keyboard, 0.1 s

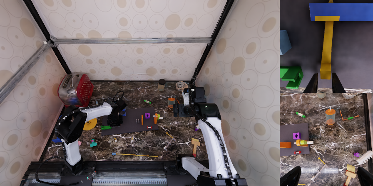R 250 618 379, 0 86 52, 100 0 0, 95. L -166 852 393, -1 100 -3, 99 1 11, 25. Camera 885, 0 77 64, 100 0 0

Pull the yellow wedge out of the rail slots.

L> r7 x1
